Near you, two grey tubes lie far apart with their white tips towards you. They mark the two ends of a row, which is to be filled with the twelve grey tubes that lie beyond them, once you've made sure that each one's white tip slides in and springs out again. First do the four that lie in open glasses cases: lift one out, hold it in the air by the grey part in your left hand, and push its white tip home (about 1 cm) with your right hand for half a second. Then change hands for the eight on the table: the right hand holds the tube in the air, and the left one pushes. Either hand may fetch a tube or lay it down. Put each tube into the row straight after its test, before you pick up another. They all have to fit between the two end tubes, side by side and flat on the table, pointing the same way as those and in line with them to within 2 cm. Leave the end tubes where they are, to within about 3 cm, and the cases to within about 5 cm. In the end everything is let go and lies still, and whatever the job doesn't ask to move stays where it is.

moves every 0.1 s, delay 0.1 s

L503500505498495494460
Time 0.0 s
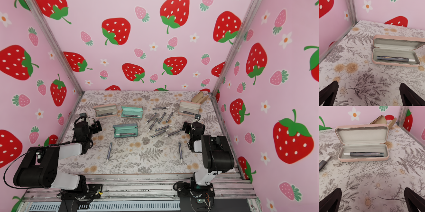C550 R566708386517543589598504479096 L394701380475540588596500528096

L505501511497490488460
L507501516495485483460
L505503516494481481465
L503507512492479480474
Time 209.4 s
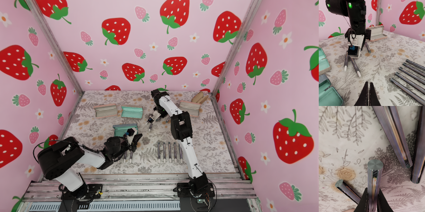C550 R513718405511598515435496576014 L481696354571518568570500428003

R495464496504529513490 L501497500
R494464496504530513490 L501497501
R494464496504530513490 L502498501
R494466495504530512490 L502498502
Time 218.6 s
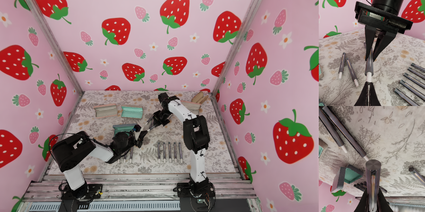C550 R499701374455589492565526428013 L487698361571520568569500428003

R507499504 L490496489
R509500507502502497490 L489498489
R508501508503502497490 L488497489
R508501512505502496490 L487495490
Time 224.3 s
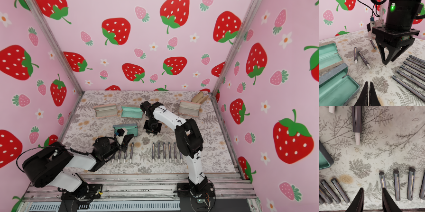C550 R495705363491600496597508479028 L468695354571518568570499428003

R501493545505516499500
R502495541505516499500
R502495533504513499500
R504498526503512499500
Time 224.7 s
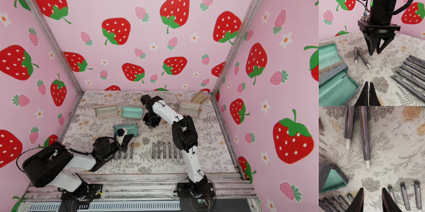C550 R493704376491600502594509467028 L468695354571518568570499428003

R504500523503511500500
R504502522503510500500
R504502521503510500500
R502500520504509500500
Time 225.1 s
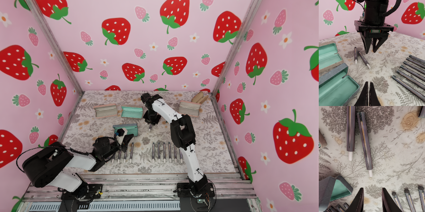C550 R493706381492600504592509461028 L468695354571518568570499428003

R502499519504508500500
R502498519504508501500
R502498520504508501500
R503499519504507501500
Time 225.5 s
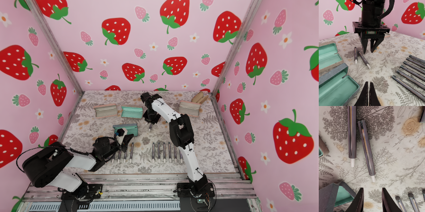C550 R493707384493600505590509457028 L468695354571518568570499428003

R503498516504506501500
R502497513503505501500
R502496513503505501500
R502496512503504501500
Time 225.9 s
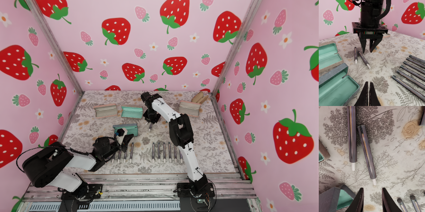C550 R493707385493600506589509455028 L468695354571518568570499428003

R503496511503504501500
R503496510503504500500
R502496510503503500500
R501497507502502500500
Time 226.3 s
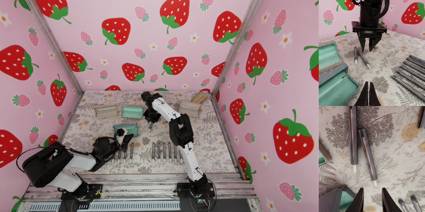C550 R494706387493599508588510453028 L468695354571518568570499428003

R500500503
hold
hold
hold
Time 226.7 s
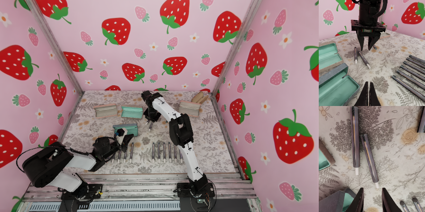C550 R494707388493599509587510452028 L468695354571518568570499428003

hold
hold
R498507502498495499500
R497516504495490497500
R498526503493486495500
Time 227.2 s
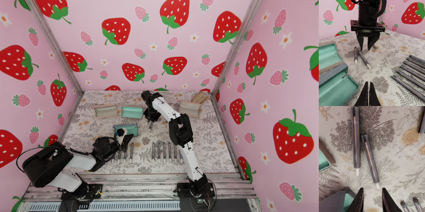C550 R493707389493599509588510453028 L468695354571518568570499428003

R501530497491483493500
R505522492492486494500
R504515493494490496500
R503510494497493498500
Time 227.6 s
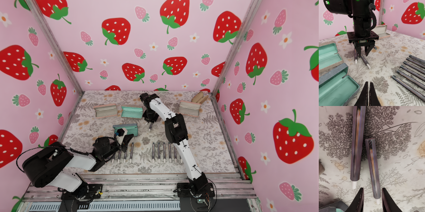C550 R492716390497600502593503463028 L468695354571518568570499428003

R502510497498495499500
R502513497498495499500
R503516496497496499500
R503518495497496498500
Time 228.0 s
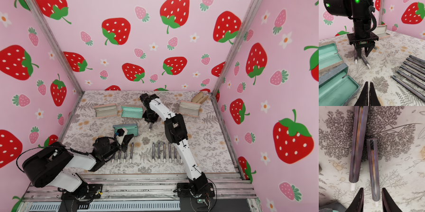C550 R492717390498600501594503466028 L468695354571518568570499428003

R503518495497497498500
R503517495497497499500
R502514495498497499500
R502511495498497499500
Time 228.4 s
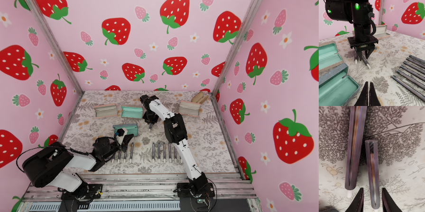C550 R493721390498600500594502467028 L468695354571518568570499428003

R502508496498498499500
R502506496498498499500
R502506496498498499500
R502506496498498499500
R502506496
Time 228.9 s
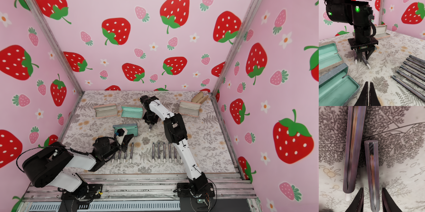C550 R493722390499600500595501468028 L468695354571518568570499428003

R502505496
R501504497
R500501499
hold
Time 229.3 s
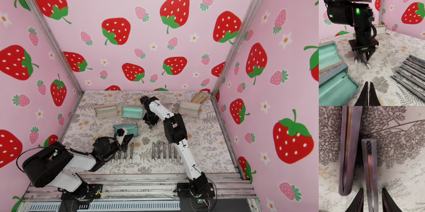C550 R493723389499600499595500469028 L468695354571518568570499428003

R500501499499500500472
R500501499499500500472
R501501499499500500487
R501501499499500500487
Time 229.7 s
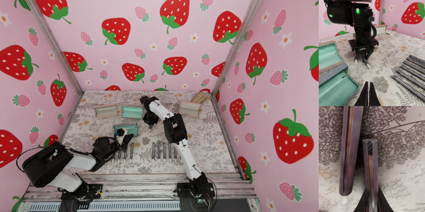C550 R493723389499600499595501469014 L468695354571518568570499428003

R501501499499500500487
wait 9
R500486499502501502490 L499500501500499500500
R499471498503503504490 L496500502500497501500
R499458498505504506490 L495499503500496501500
R492446491504510511490 L496500506500494501500
R485435487503516515490 L497499509500492500500
R482440491504514515490 L498498508501493500500
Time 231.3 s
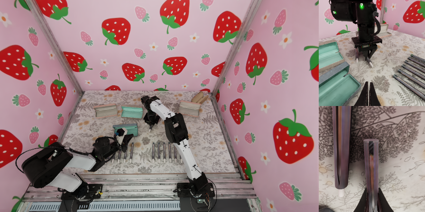C550 R494719387497600496594502465014 L467696355569519570571500430003

R476447487504515515490 L501499509500493500500
R474458482503515515490 L503500508500494500500
R473463480502515515490 L504501509500494500500
R474465488504511513490 L502501507500495500500
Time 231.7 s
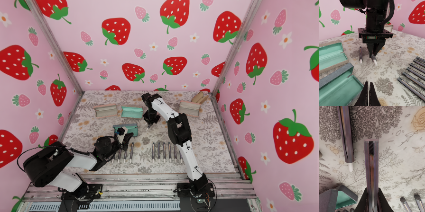C550 R492711382488599495587508451014 L467696357565519574575501434003

R472463493507510513490 L503500507500496499500
R474465495507509513490 L504499507
R477466493507509512490 L505499508
R477465495507507512490 L505497507
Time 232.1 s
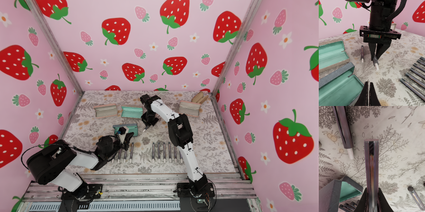C550 R487710378482598494581512443014 L467697358563521575577501436003

R478466496507506511490 L505495506
R479467497507506511490 L505494506
R481468496507506511490 L505495506
R481467496507505511490 L504496505
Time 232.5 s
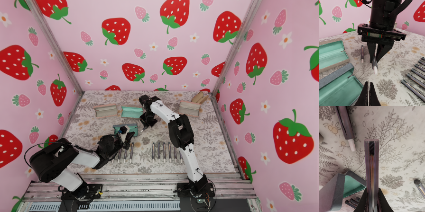C550 R485708375477597495577514437014 L468698360562522575577500436003

R482467498507504510490 L504495505
R483467501508503509490 L503494504
R485469501508502508490 L503494503
R487470501508501508490 L503494503
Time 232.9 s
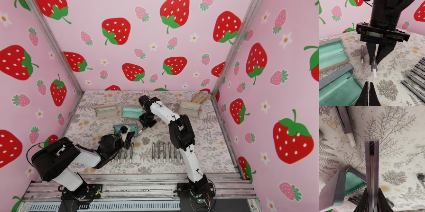C550 R483707375475597496574516435014 L469698360562522575577500436003

R488470501508500508490 L502494503
R488470501508500507490 L502495502
R489472502507500507490 L501496501
R492480502505500505490
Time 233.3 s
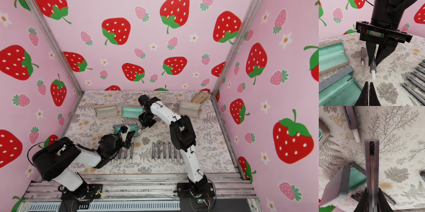C550 R481704375472596499573521435014 L469697361562520576577500437003

R497490502502500503490
hold
hold
R501502500
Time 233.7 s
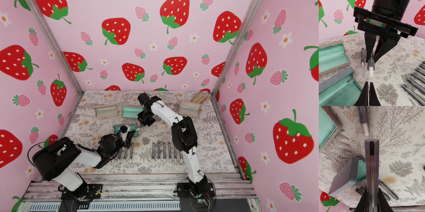C550 R480699374469595502573525436014 L469696361562519576578500437003

R501502501
R501502501
R501502501
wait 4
L503501502
L505502503499501501500
L506503505
L505504505
R499502500 L504506505
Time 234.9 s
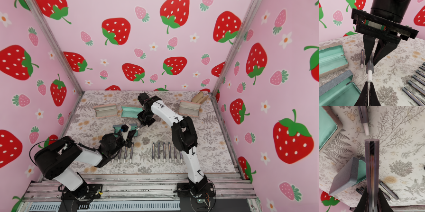C550 R480699375468595502573526436014 L471696362562518576577500437003

R500503500 L504506505
R500503500 L507505508
R500502499 L508505511
L509504512
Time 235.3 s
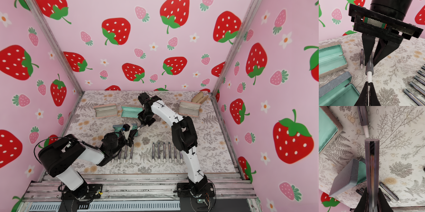C550 R481700376469595502572525436014 L473697364562519576577500437003

R497499497 L508503511
R495499495 L507502510
R494499494 L506502509
R494498494 L506502509
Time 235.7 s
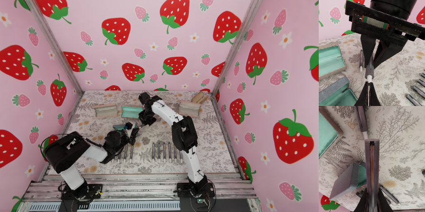C550 R482700377471596504572525435014 L475698367562520576578500437003

R493498492498498502490 L507502509
R492498491497498503490 L506502509
R490498489497497503490 L505501507
R489498487496497504490 L504501505
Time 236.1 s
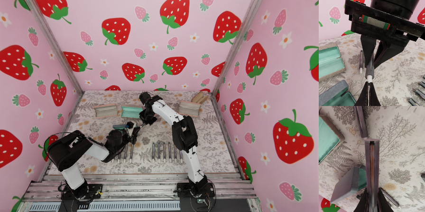C550 R483700379473596507571525434014 L476699369562520576578500437003

R488498487496497504490 L503501504
R488498486496497504490 L503500504
R488498486496497504490 L503501504
R488498486496497504490 L503501503
R488498486496497504490 L503501503
R488498486496497504490 L503501503
R488498486496497504490 L503501503
R488498486496497504490 L503500503
R488498486496497504490 L503501503
R488498486496497504490 L503501503
R488498486496497504490 L503501503
R488498486496497504490 L494498492
R488498486496497504490 L484495480
R488498486496497504490 L476493469
R492498490497498503490 L480494474
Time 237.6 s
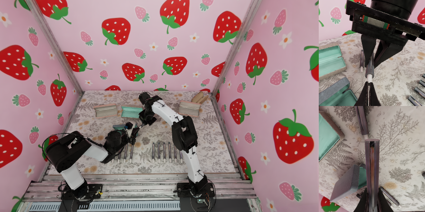C550 R481700377470595504572525436014 L474698366561520577578500437003

R501499498 L489496485
R509500506501502498490 L496498493
R510501508502503497490 L496499493
R510500508502503497490 L495499492
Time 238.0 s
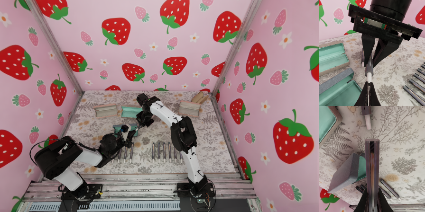C550 R478700373467594500573526437014 L470697362561520577578500438003

R509500507502502497490 L495499492
R513505493504495494490 L495500492
R516509478505488491490 L494501491
R515507478505488491490 L495502492
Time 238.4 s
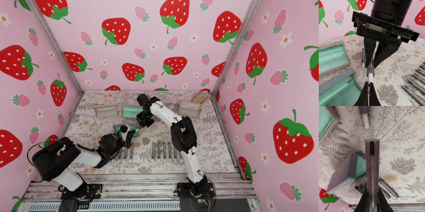C550 R479702371468595498574524437014 L469696361561519577578500438003

R511501477508483492490 L495502492
R509499476510480492490 L495502492
R511500480509483493490 L495503492
R511502478509482492490 L495503492
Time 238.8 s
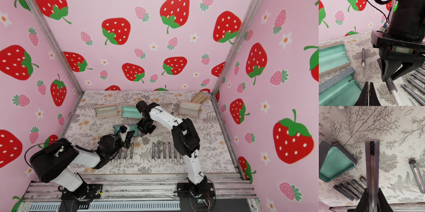C550 R482705360476597493585518450014 L469695360561518577578500438003

R512504478510480492490 L495503492
R511503482509483492490 L495503492
R511503479509481492490 L495503492
R511505478509480492490 L495503492500501501500
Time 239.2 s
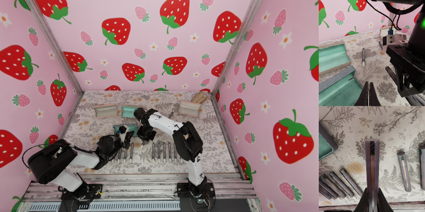C550 R484708350483598492593513466014 L468695359561518577578500438003

R512504482508484493490 L495504492
R511507482509482492490 L495502492
R510509486509482493490 L496499493
R511510486509483493490 L496497493
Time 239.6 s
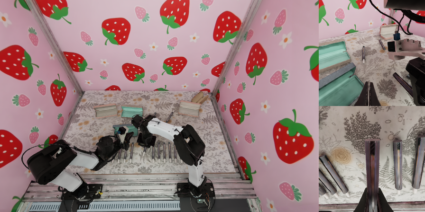C550 R487711339492599493599507484014 L467696358561520577578500438003

R507512493508487494490 L496497493
R504513502508491496490 L496498493
R503513508508493497490 L496499494
R503513508507494498490 L497499494
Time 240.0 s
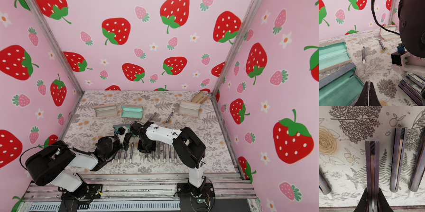C550 R488715335496600494600503494014 L467696358561519577578500438003

R503512507506495497490 L497498494
R503512506505495497490 L497498494
R502512506505496497490 L497500494
R504514505505496496490 L498501496
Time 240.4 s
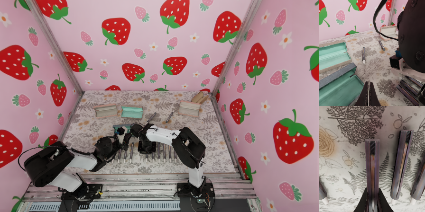C550 R488718335496600496600504497014 L466695357561518577578500438003

R504515505504496496490 L499502497
R504513505504496496490
R504511506504497496490
R505509506504497495490
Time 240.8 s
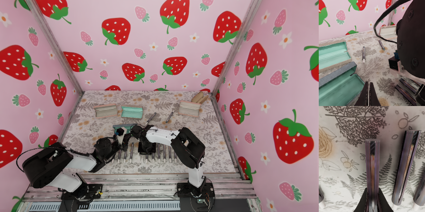C550 R488720335495600497600505499014 L465695356562518577578500437003

R505508505503498495490
R505507505503498495490
R505507505503498495490
R504505505503498496490
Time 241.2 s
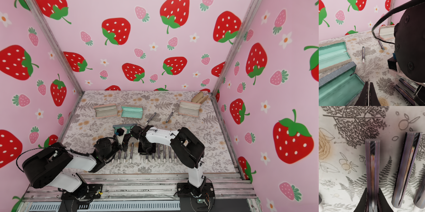C550 R489721335498600498600502500014 L466695356562519576578501437003

R502502504502499498490
R501500503
hold
hold
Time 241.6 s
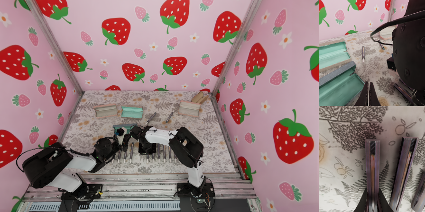C550 R490722336500600499600500501014 L466695356562519576578501437003

hold
hold
R499500500500500500516
R499500500500500500516
R499500500500500500514
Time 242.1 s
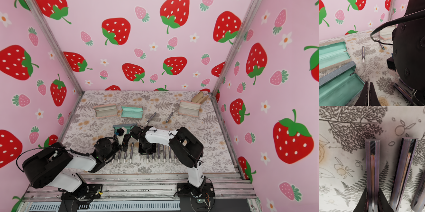C550 R490722336500600500600500501021 L466695356562519576578501437003

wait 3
R499477501504501505500
R498454502508502510500
R499443520510508510500
R501440536510514508500
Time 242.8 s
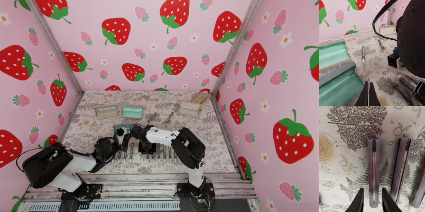C550 R489717336496600503600504501028 L466695356562519576578501437003

R502461546507516504500
R508480549505517500500
R511496544502515498500
R509503527500511497500
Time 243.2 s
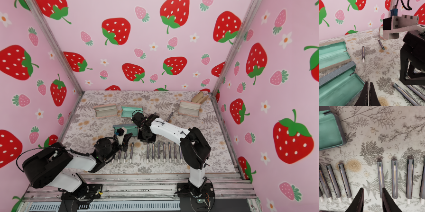C550 R487703351489598514599512489028 L466695356562519576578501437003

R507499529501511499500
R505496534502512500500
R504495545504514501500
R505497534503511500500
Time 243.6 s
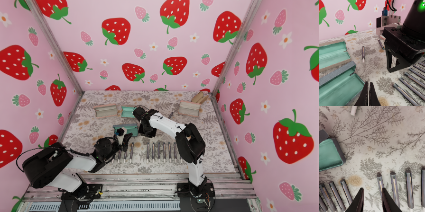C550 R488704361492598515597511479028 L466695356562519576578501437003

R506498533502511500500
R505497535502511500500
R504496544503514500500
R507497533503511500500
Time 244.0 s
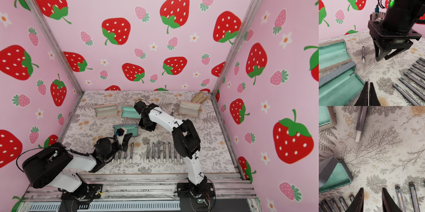C550 R488704373493598519595513470028 L466695356562519576578501437003

R508498531502512499500
R508498531502512499500
R505498539503513500500
R508499533503512500500
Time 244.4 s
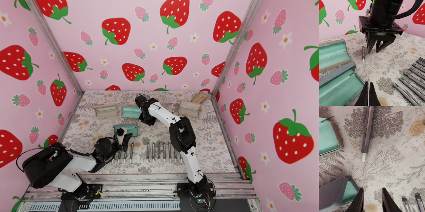C550 R487703386494597523591515461028 L466695356562519576578501437003

R509502526502511499500
R508504520501509499500
R506505519501509500500
R507506516501508500500
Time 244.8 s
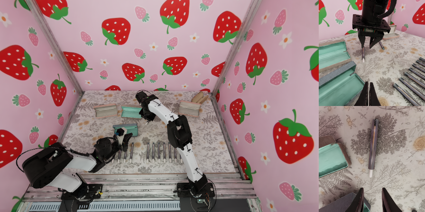C550 R488704393496597526588516454028 L466695356562519576578501437003

R508504514501508500500
R507502513501507500500
R506502514502507500500
R506502513502506500500
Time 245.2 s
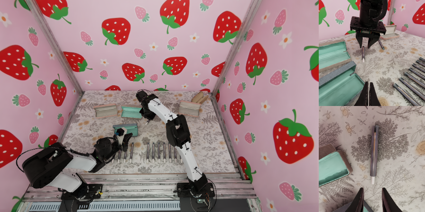C550 R488705396497596526586516451028 L466695356562519576578501437003

R507503513501506499500
R507502511501506500500
R506501509501505500500
R507501505500504500500
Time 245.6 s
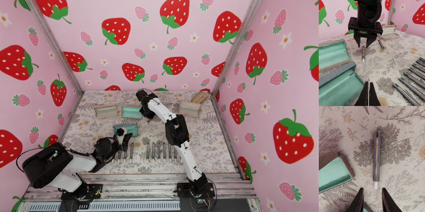C550 R488706398498596527584517449028 L466695356562519576578501437003

R506500504500504499500
R506500505501503500500
R506500505501503500500
R506501503
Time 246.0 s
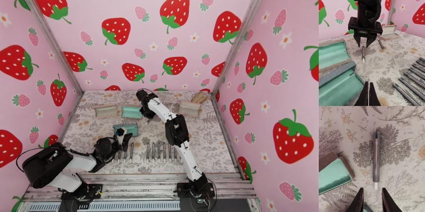C550 R488706399498596527584517448028 L466695356562519576578501437003

R505501501
R502501499
hold
hold
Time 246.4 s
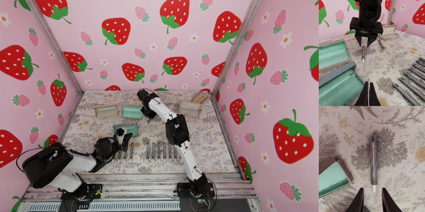C550 R490707399499596527583516446028 L466695356562519576578501437003

hold
R499497500
R499497501
R499497500
